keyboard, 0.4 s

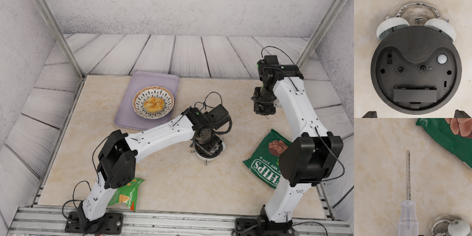R 318 665 481, 13 97 20, -10 22 -97, 17. L 111 745 381, 21 95 23, 73 0 -68, 64. Camera 867, 0 83 55, 100 0 0

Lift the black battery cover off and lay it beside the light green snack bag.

R> x17 L> f5 w1
